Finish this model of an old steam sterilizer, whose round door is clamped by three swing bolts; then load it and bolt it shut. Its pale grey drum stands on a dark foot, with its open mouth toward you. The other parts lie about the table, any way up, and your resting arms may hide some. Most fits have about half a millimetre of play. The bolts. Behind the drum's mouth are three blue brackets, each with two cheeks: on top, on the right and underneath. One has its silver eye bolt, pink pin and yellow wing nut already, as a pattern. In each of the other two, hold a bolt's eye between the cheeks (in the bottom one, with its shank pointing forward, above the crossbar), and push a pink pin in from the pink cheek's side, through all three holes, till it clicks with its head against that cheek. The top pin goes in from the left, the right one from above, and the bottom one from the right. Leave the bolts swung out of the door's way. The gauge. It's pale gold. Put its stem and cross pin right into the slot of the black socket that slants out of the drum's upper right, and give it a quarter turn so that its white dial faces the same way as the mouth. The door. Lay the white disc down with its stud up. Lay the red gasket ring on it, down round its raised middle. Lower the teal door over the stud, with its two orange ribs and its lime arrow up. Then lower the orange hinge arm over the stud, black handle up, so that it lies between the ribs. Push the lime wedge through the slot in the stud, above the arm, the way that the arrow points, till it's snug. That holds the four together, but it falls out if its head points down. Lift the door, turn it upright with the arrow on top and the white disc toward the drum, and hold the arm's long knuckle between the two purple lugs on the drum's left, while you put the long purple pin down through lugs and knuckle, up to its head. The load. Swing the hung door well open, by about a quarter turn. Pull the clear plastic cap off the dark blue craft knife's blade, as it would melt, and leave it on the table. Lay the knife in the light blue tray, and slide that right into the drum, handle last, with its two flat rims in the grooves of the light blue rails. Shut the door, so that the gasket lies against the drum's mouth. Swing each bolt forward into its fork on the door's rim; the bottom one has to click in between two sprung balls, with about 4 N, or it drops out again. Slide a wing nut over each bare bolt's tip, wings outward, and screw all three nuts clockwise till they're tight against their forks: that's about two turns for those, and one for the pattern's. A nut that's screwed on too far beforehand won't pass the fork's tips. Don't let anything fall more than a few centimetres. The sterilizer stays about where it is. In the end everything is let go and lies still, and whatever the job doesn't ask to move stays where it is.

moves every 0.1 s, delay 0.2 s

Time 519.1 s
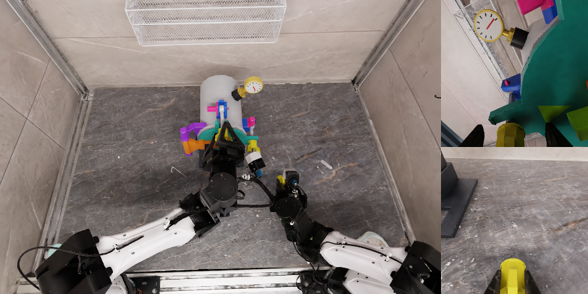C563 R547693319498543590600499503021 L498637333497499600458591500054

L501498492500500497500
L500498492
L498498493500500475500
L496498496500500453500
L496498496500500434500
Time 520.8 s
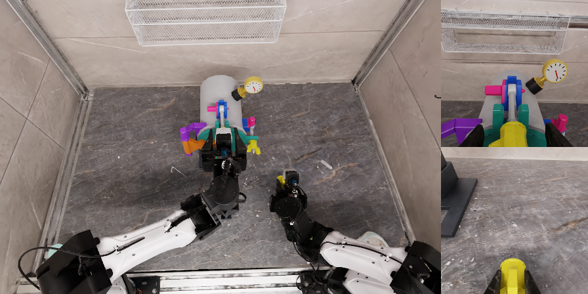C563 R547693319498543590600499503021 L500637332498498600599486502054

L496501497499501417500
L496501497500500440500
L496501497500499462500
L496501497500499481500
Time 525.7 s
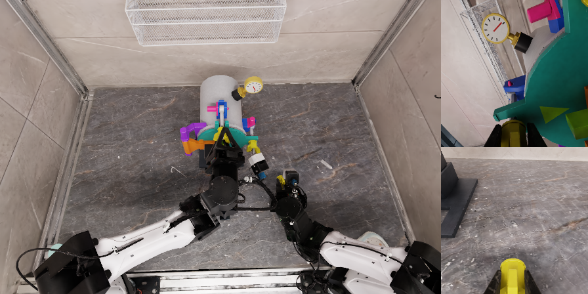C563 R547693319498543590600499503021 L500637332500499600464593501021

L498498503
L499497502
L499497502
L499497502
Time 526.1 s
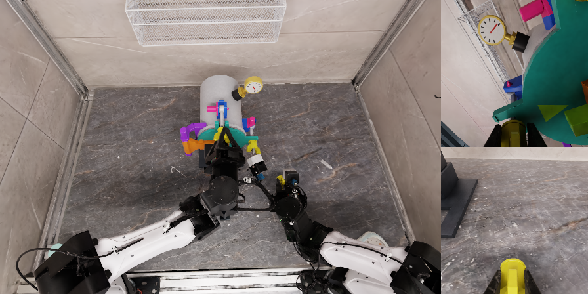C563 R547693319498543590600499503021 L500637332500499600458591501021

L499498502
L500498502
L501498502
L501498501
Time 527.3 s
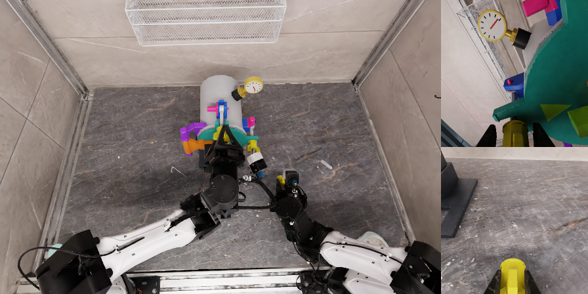C563 R547693319498543590600499503021 L499637333497498600460592501043

L501503499
L502503499
L501503497
L500503495
L499502496499501479500
L499502496499501456500
L499503496499502438500
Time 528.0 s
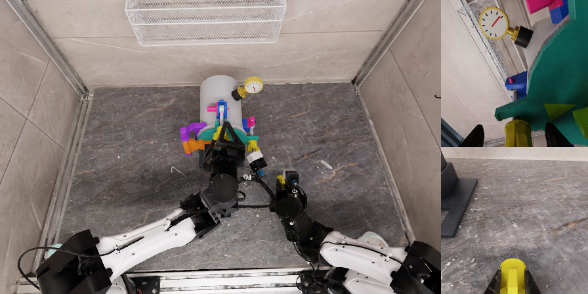C563 R547693319498543590600499503021 L498636333497498600462593501054

L500502496500502429500
L500503496500503424500
L500502496500503421500
L501503496500503420500
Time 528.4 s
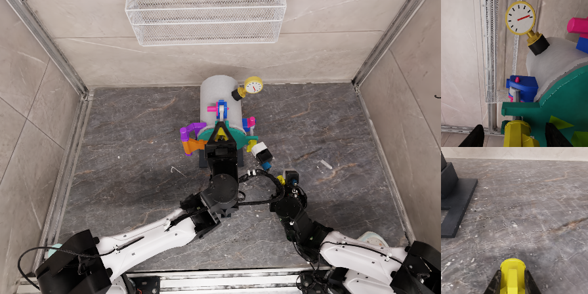C563 R547693319498543590600499503021 L498636333496498600517599503054

L500503496500503420500
L501503496500503419500
L501504496500504419500
L501504496500504420500
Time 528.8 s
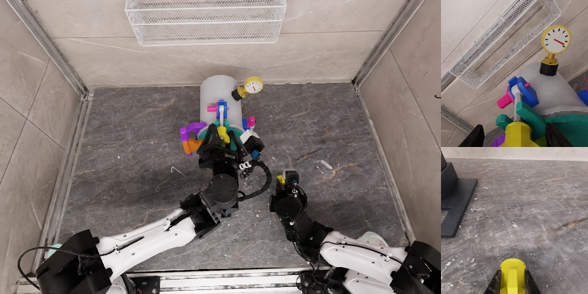C563 R547693319498543590600499503021 L498636333496498600581558505054

L501504496500504420500
L501505497500504421500
L501506497499504421500
L502507496499504421500
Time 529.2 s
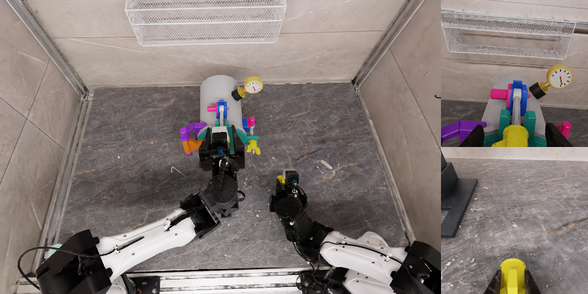C563 R547693319498543590600499503021 L498635333495497600598483504054

L502507497499504421500
L502507497499503445500
L502507497498502467500
L502507497498501486500
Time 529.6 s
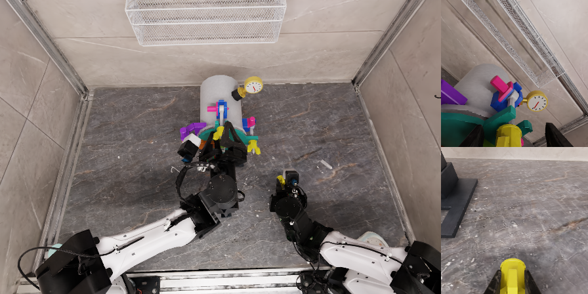C563 R547693319498543590600499503021 L498635333496497600557418500054

L502507497498501495500
L502507497
L502507497498501503500
L502507497498501504500
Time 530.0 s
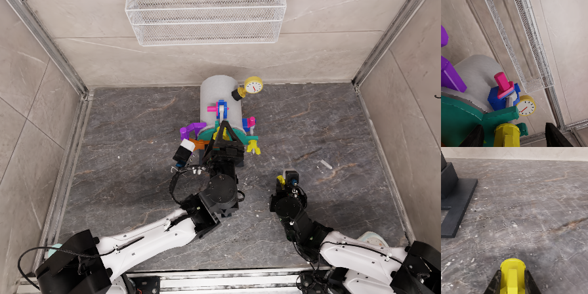C563 R547693319498543590600499503021 L498635333495496600537407498054

L501507498498500504500
L500506498499500504500
L499504499
L499503499
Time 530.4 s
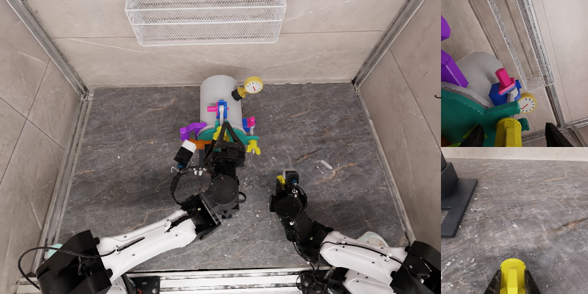C563 R547693319498543590600499503021 L499636332496497600537407499054

L499502500
hold
hold
hold
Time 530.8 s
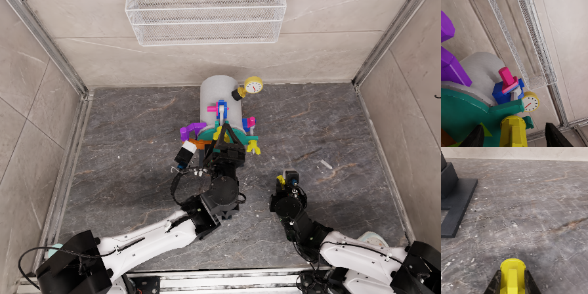C563 R547693319498543590600499503021 L499637332496498600539408500054

hold
hold
L500499500500500499460
L500499500500500499460
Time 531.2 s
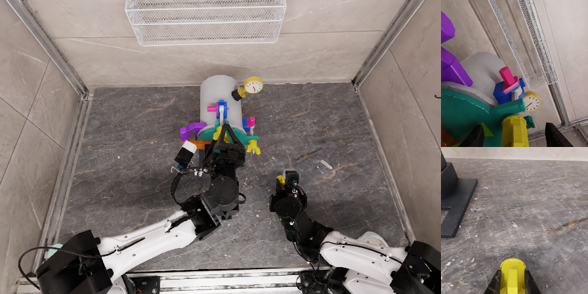C563 R547693319498543590600499503021 L499637332496498600541409500054

L500499500500500499474
L500499500500500499489
L500499500500500499489
L500499500500500499489
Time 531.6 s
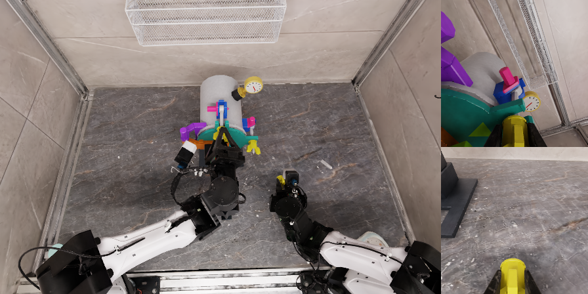C563 R547693319498543590600499503021 L499637332496498600541409500021

L500499501
L500499502
L500499502500500522490
L500499502500499544490
L500499502500498564490
L500499502500498574490
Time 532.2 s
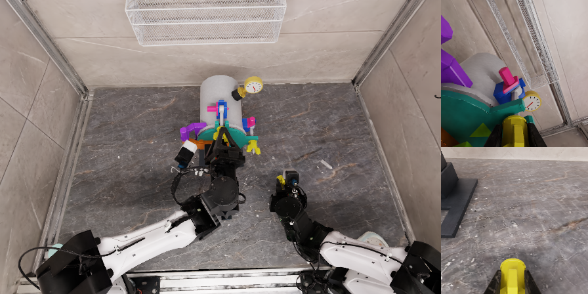C563 R547693319498543590600499503021 L499637332496498600548412500021

L500499502500498578490
L500499503500498581490
L501499502500498582490
L501499502500499583490
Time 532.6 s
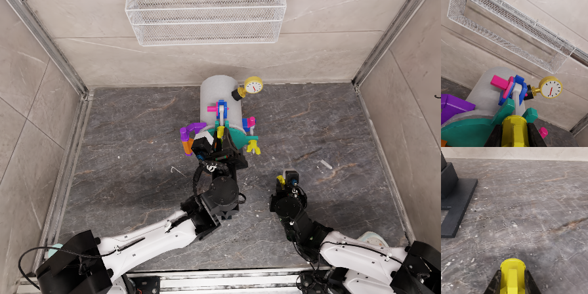C563 R547693319498543590600499503021 L499637332496498600592460503021

L501499502500498583490
L501499502500499583490
L500499502500498583490
L500499502500498583490
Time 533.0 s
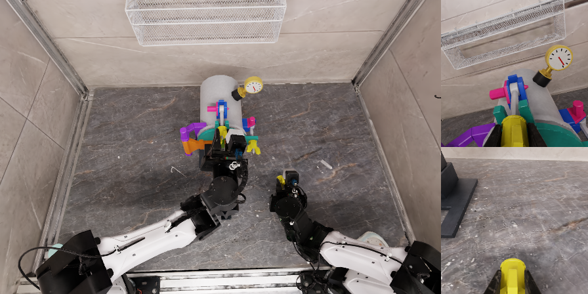C563 R547693319498543590600499503021 L499637332497498600593536504021

L500499502500498583490
L500499503500498583490
L500499503499498583490
L499499502499497583490
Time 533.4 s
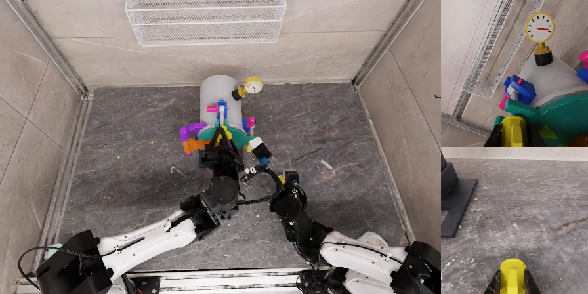C563 R547693319498543590600499503021 L499637332497498600540592503021

L499499502500498560490
L499499502500499538490
L499499502500499520490
L499499502499499510490
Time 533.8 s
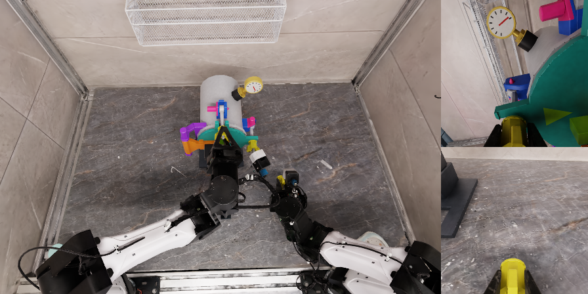C563 R547693319498543590600499503021 L499637332498498600472596501021

L499499502499499506490
L499499502499499503490
L499499502
L499499502
